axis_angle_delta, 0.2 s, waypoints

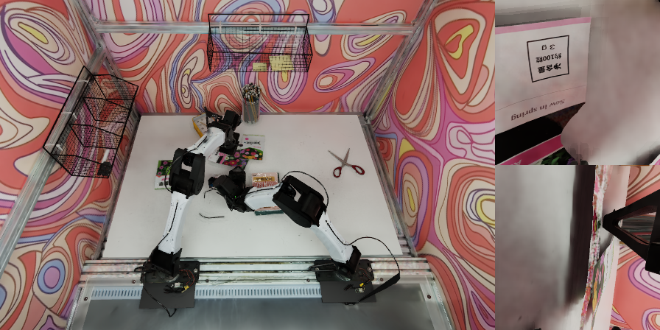R 393 69 27, 92 -6 -40, 40 -2 92, 42. L 530 96 16, 36 -14 -92, 86 -33 38, 0. Camera -192 39 985, 54 -1 -84, -1 -100 0

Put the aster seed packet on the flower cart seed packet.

right position: 0.0 -0.1 0.7; rotation: -0.82 0.20 -0.54 0.7; gripper: 4.2
left position: -0.3 0.1 -0.3; rotation: 0.37 0.91 -0.16 1.5
